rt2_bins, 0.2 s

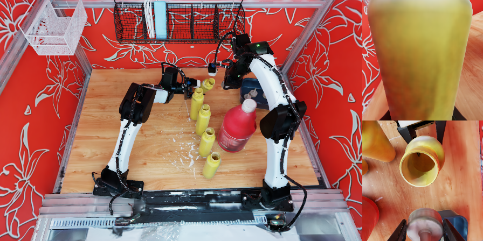R 448 -121 200, 25 22 -94, 97 -14 22, 42. L 499 -24 85, 16 -98 -15, -91 -8 -42, 49. Camera -165 44 871, 51 3 -86, 8 -100 1

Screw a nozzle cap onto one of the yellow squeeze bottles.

0 126 134 130 127 125 135 153 128 128 128 128 128 128 132
